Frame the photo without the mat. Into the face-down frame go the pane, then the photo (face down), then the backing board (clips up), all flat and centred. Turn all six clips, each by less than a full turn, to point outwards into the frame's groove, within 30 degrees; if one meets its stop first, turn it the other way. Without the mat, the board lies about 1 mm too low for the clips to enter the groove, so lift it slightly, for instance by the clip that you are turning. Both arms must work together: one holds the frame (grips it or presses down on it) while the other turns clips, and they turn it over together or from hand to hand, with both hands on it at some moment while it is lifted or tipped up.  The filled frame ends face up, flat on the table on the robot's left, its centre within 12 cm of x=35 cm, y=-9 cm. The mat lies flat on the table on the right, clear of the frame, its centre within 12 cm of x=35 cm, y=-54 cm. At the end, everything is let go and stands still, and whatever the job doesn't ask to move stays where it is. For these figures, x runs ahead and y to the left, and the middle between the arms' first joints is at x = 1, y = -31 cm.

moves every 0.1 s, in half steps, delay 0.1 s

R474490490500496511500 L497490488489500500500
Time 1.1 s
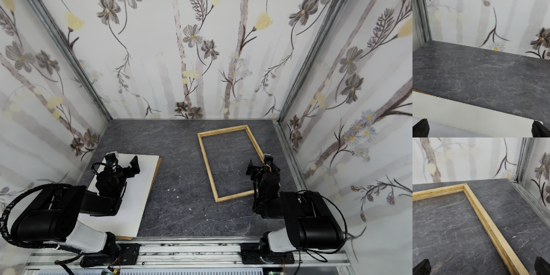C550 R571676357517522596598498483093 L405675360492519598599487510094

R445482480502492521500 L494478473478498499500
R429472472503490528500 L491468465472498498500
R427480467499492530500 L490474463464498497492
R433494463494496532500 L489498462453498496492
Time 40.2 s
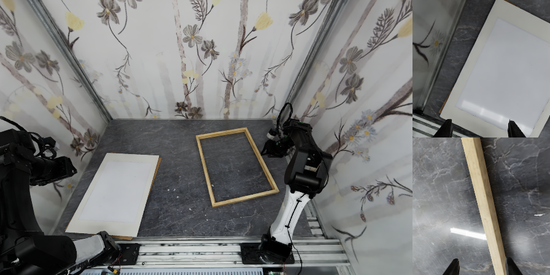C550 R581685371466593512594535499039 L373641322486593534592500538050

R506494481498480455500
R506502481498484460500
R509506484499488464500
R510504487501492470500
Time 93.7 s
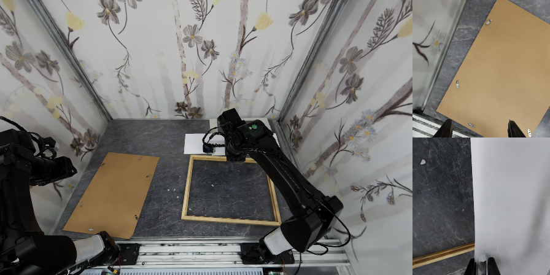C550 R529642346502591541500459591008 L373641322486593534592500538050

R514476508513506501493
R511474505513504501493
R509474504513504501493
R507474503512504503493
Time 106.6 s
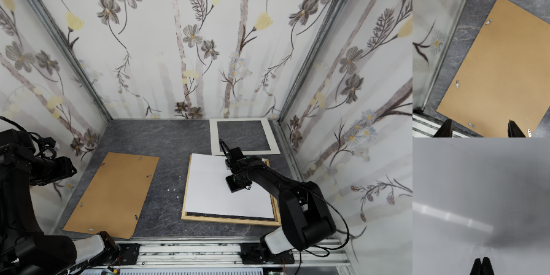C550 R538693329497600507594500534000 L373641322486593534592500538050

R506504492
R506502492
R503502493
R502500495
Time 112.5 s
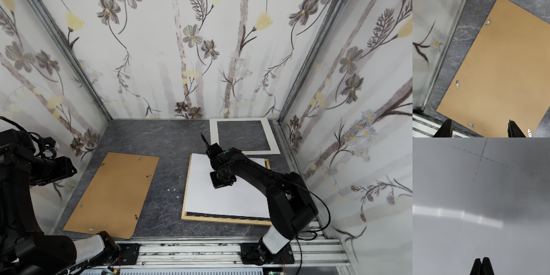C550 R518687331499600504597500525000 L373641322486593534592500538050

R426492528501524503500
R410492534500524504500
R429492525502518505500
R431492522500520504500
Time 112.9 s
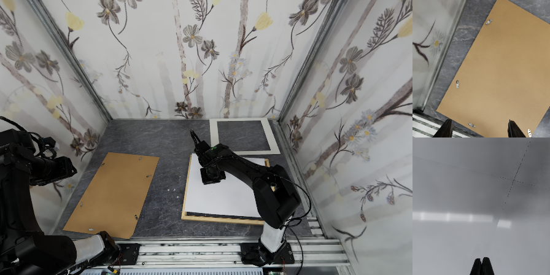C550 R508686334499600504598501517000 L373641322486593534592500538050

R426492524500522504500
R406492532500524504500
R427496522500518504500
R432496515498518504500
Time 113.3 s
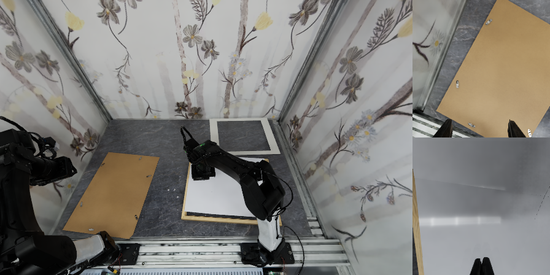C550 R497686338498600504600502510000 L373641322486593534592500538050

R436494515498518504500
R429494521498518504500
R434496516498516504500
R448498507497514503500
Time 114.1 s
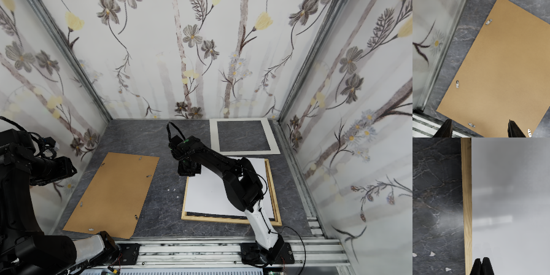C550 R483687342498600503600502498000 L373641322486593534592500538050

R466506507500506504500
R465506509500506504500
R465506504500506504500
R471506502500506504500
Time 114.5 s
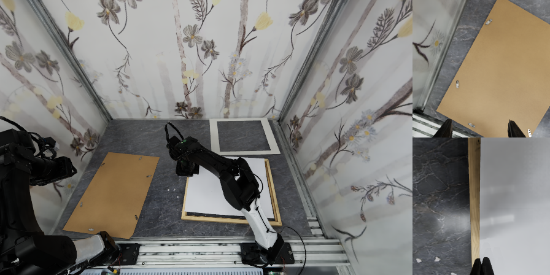C550 R481688343499600503600502496000 L373641322486593534592500538050

R475502502
R479498502
R481498503
R481498503
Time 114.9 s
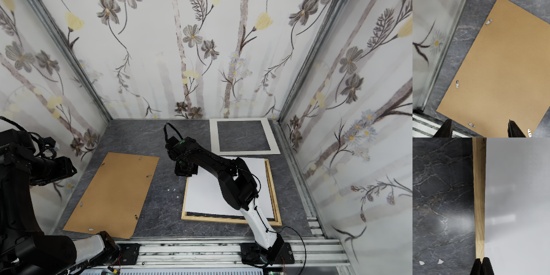C550 R480689343499600503600502495000 L373641322486593534592500538050

R481498503
R482500501
R489500500
R494500499
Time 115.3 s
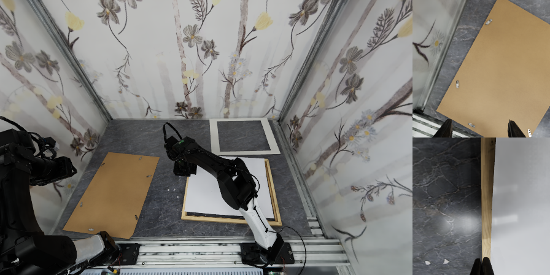C550 R478689343497600503600503494000 L373641322486593534592500538050

hold
hold
hold
hold
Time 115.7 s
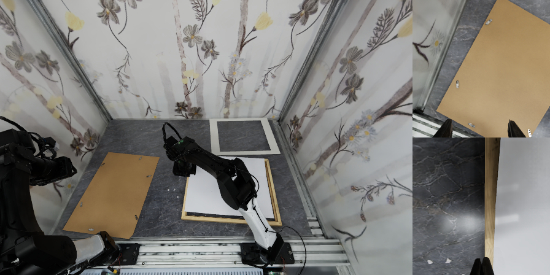C550 R477689343497600503600503494000 L373641322486593534592500538050

hold
R502508501499498497500
R501512503
R502518501498498495500
R503516499
R503516499
R505514498498498495500
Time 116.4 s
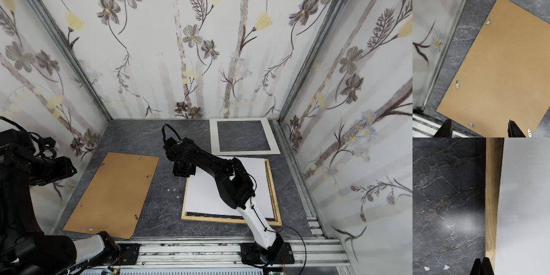C550 R477691343498600502600502494000 L373641322486593534592500538050

R505518498
R505518498498498495500
R506518496498498495500
R506518496498498495500
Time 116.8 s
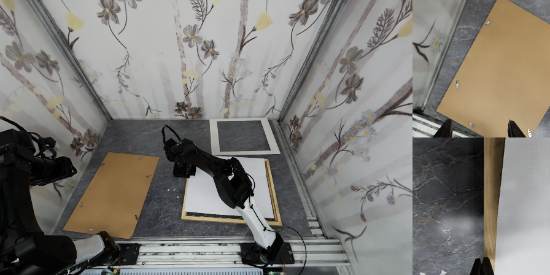C550 R477694343499600500600501494000 L373641322486593534592500538050

R506518496496498494500
R506518496498498495500
R506516496
R506516496
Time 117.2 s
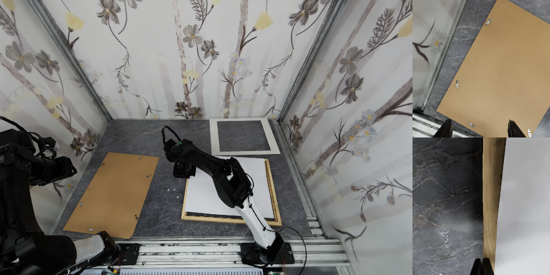C550 R478695343500600499600500494000 L373641322486593534592500538050

R506516496
R506516496
R506516496
R506516496
R506516496
R500500500500500500500
hold
R500498500
R500496500
R500494500
R500492500
R500490500
R501488498
R503486499
R503484499
R503484499
R503480499
R502480501
R504482500
R508482501
R513482501
R518484499
R523484497
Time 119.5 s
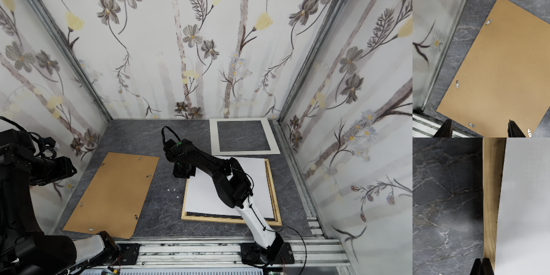C550 R478695343500600500600499494000 L373641322486593534592500538050

R527484494
R528484497
R532486497
R532486497
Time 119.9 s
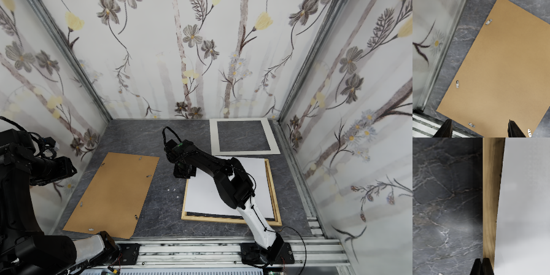C550 R478695343499600501600501494000 L373641322486593534592500538050

R530486496
R528486497
R526486496
R526486496
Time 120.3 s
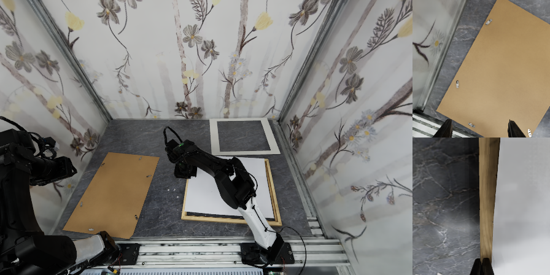C550 R478695343498600501600502495000 L373641322486593534592500538050

R526486496
R523486497
R521486496
R521486496
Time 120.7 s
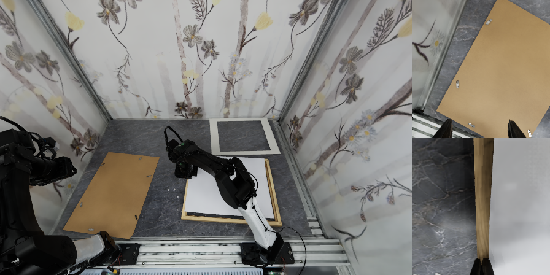C550 R479695343498600501600502494000 L373641322486593534592500538050

R517486497
R510486498
R500486500
R492486503
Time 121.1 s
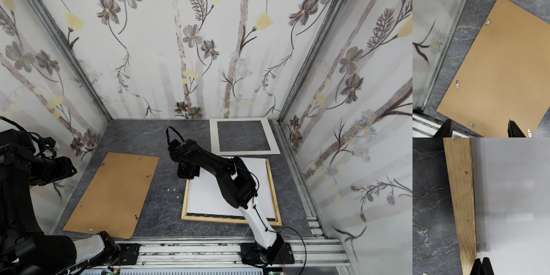C550 R483695342502600498600498494000 L373641322486593534592500538050

R488484508506500507500
R485484509506500507500
R488486508506500507500
R489492506
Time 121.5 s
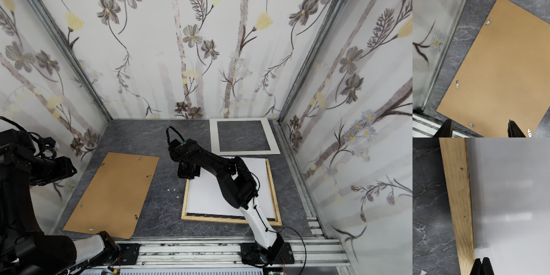C550 R483694342502600498600498494000 L373641322486593534592500538050

R491496505
R492500503
R495500502
R495500502
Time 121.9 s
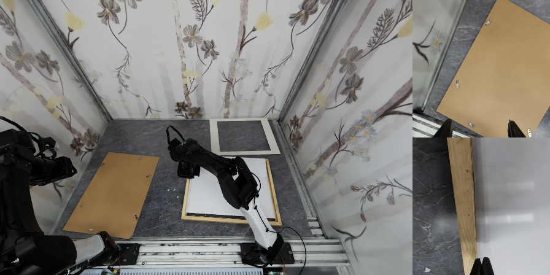C550 R483693342501600500600499494000 L373641322486593534592500538050

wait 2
R497486503503500503500
R494470504506500507500
R517462521505510504500
R542454534505520504500
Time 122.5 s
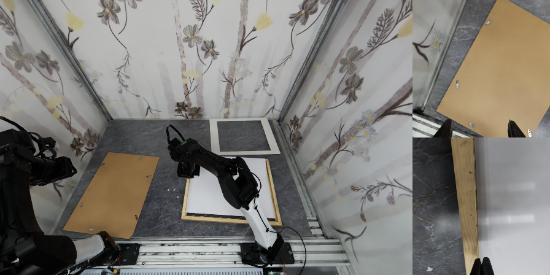C550 R482692343500600501600500494000 L373641322486593534592500538050

R548464535501520503500
R564478542500526500500
R568490539498530499500
R571496541498532499500
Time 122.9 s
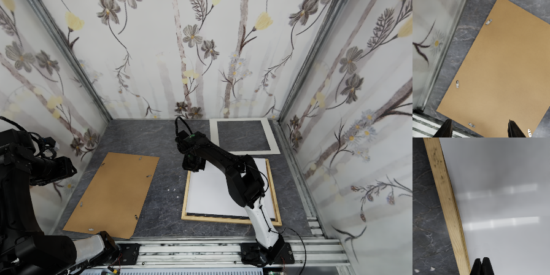C550 R489686350498600503599503484000 L373641322486593534592500538050

R580500542498534499500
R582502541498534499500
R580504541498534499500
R575504543498534499500
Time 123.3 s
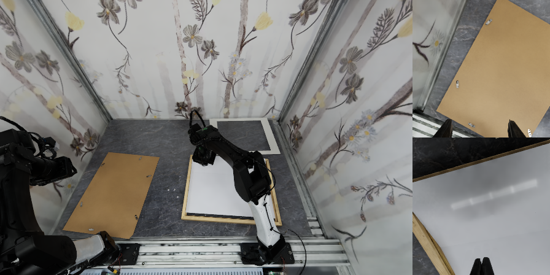C550 R501686358498600504595503468000 L373641322486593534592500538050

R575504543498534499500
R574504544498534499500
R575504547498534499500
R574506549498534499500
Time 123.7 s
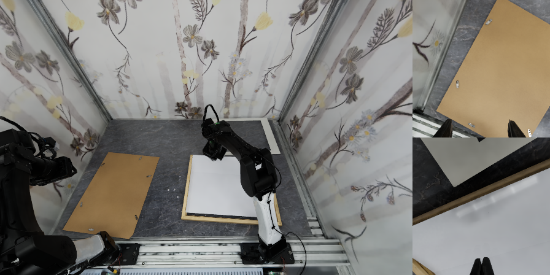C550 R513685366498600505588504452000 L373641322486593534592500538050

R573514546496534500500
R568526539492532499500
R559534531488528497500
R549536522488524497500
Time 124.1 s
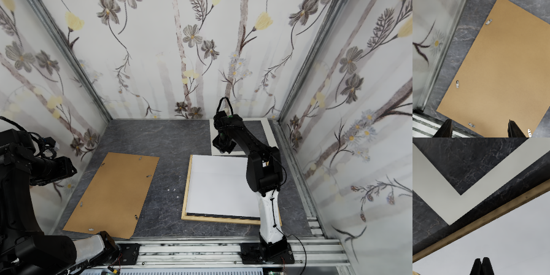C550 R525682375497600509578508438000 L373641322486593534592500538050

R537532515488520497500
R533530510490516498500
R529530509490514498500
R524532504490512498500
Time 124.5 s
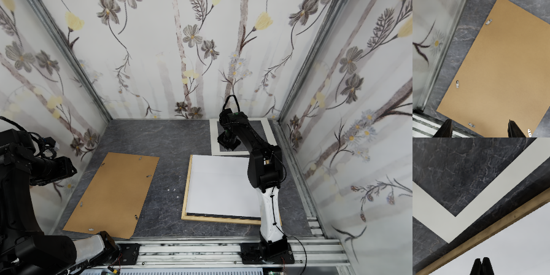C550 R531682378498600509573508432000 L373641322486593534592500538050

R517532501488556501500
R510532498487600505500
R506532496487636509500
R505532494486656511500
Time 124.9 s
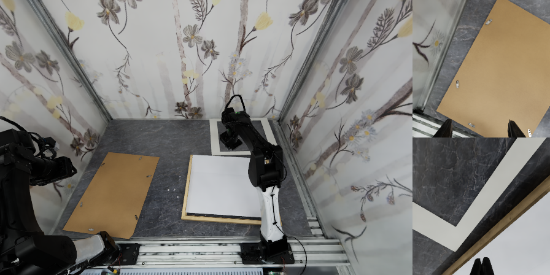C550 R532682380498600508552508415000 L373641322486593534592500538050

R505540494488618508500
R507546494488576503500
R507552494488542501500
R508558493489524500500
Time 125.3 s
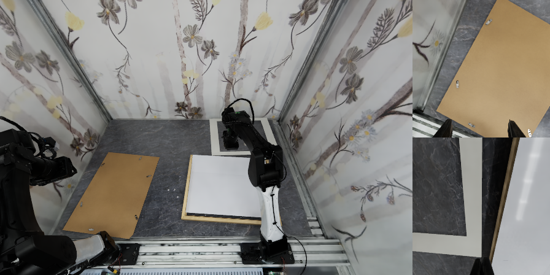C550 R532682380497600509503509400000 L373641322486593534592500538050

R507558490487514499500
R507550490488508497500
R508542493490506498500
R506542492490504498500
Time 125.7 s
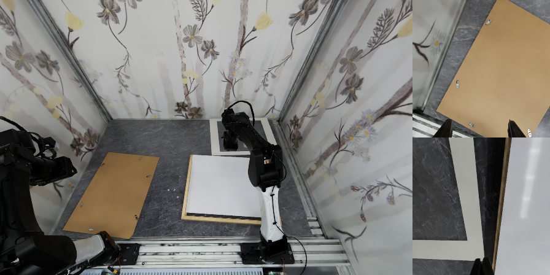C550 R532684380497600509497509400000 L373641322486593534592500538050

R507542490488504497500
R508542488488504497500
R508538488488504497500
R507526490492502499500
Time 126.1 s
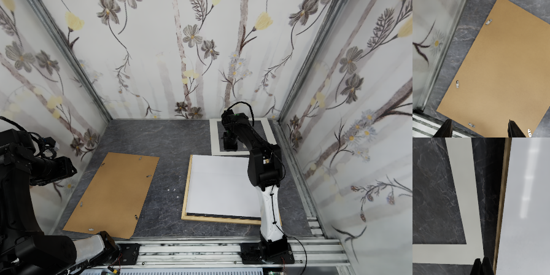C550 R533687380497600507496507400000 L373641322486593534592500538050

R504510495
hold
hold
R499496502
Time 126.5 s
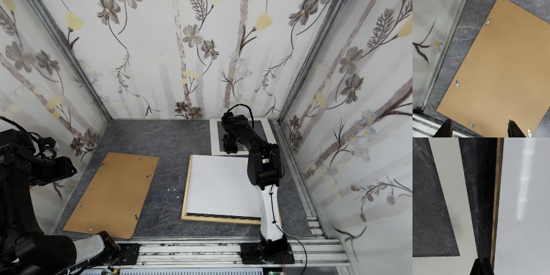C550 R533689379498600504495504400000 L373641322486593534592500538050

hold
hold
hold
R499496502
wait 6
R499496502
hold
hold
R501496498498502499500
R501496492495502498500
R501504492495502498500
R503516488491502496500
R504526486491502496500
R504530486489500495500
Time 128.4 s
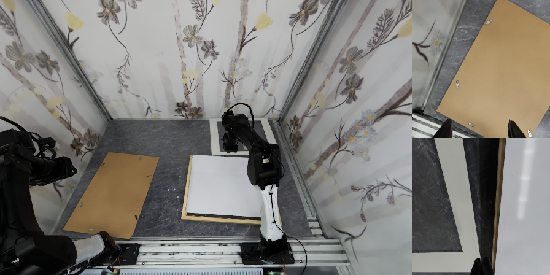C550 R533688379498600504495504400000 L373641322486593534592500538050

R503532488489500495500
R503534488489500495500
R503528488491500496500
R501518492495500498500
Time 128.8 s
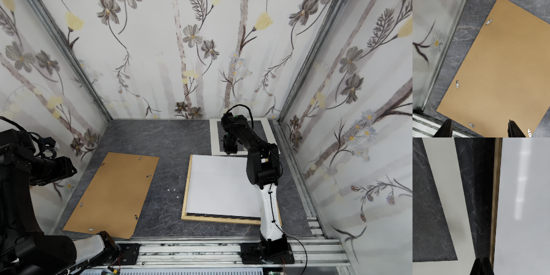C550 R533691378499600501495501400000 L373641322486593534592500538050

R501512492
R501512492
R501512492
R501512492
R501512492
R501512492
R501510492
R502508495
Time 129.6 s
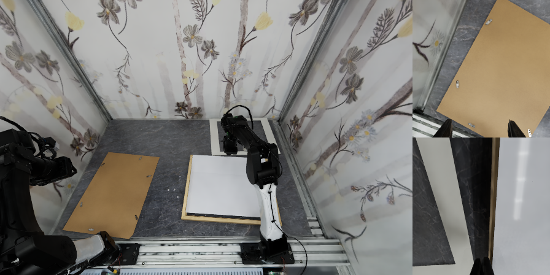C550 R534692378499600500495500400000 L373641322486593534592500538050

R501506498
R502504501
hold
hold
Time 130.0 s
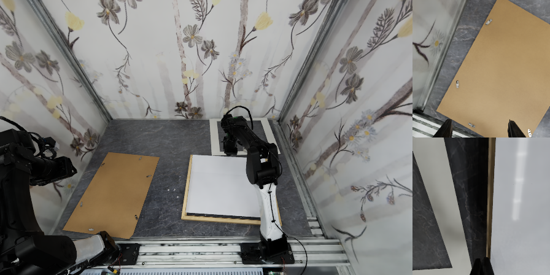C550 R534693377499600499495499400000 L373641322486593534592500538050

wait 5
R500500500
R500504500498500499500
R500506500
R500508500
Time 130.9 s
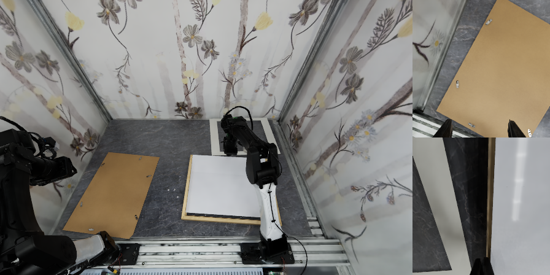C550 R534694377500600498494498400000 L373641322486593534592500538050

R500504500
hold
R498498495
R499498488
R499500488
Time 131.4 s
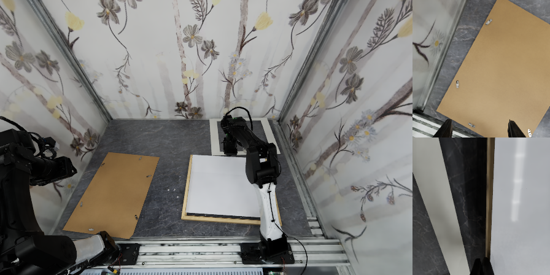C550 R534695377500600498494498400000 L373641322486593534592500538050

R499494482
R498486479
R498480479
R496472479
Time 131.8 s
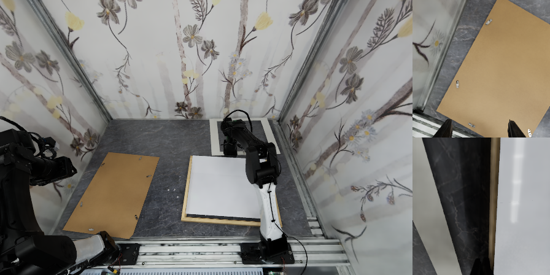C550 R535699376501600497494497400000 L373641322486593534592500538050

R495470478
R494470480
R492470483
R492472490
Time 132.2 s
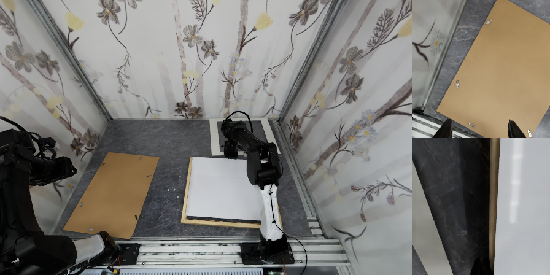C550 R535698374501600496493497400000 L373641322486593534592500538050

R493472490
R493472490
R493472490
R493474492
R494480493
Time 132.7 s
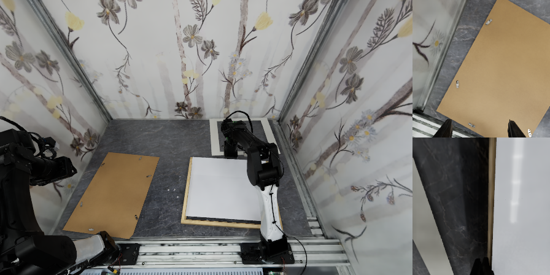C550 R535697373501600498494498400000 L373641322486593534592500538050

R498492495
hold
R500504500
hold
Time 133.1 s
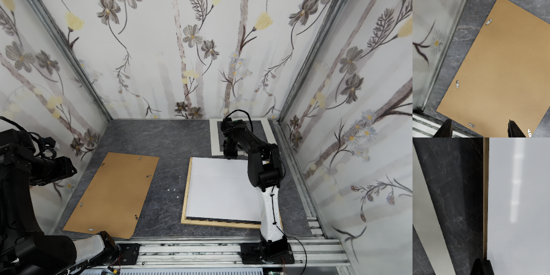C550 R534694372501600498494498400000 L373641322486593534592500538050

hold
R501502503
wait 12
R499502502500500500514
R499502502500500500511
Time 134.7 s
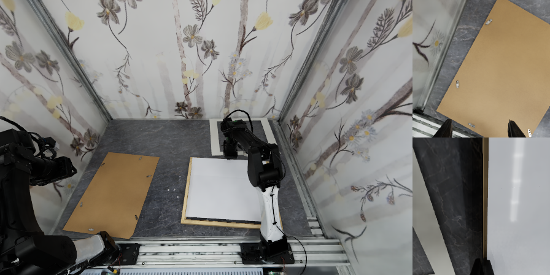C550 R534695372500600498494498400001 L373641322486593534592500538050

R499502502500500500508
hold
hold
hold
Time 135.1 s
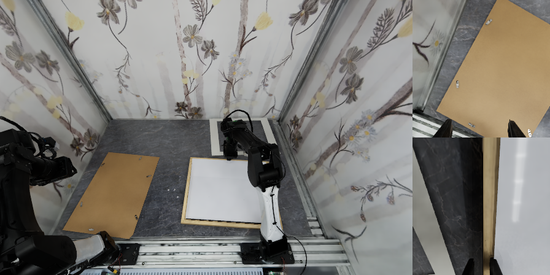C550 R534694372500600498494498400011 L373641322486593534592500538050

hold
hold
hold
hold
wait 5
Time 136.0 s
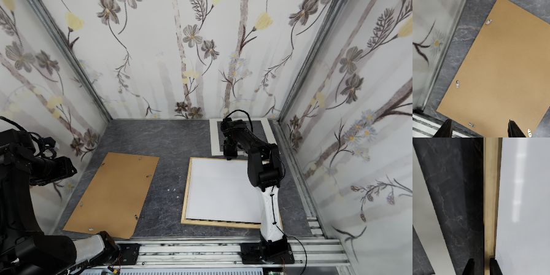C550 R534695372500600498494498400011 L373641322486593534592500538050

hold
R500500500500500500509
R500500500500500500509
R500500500500500500505
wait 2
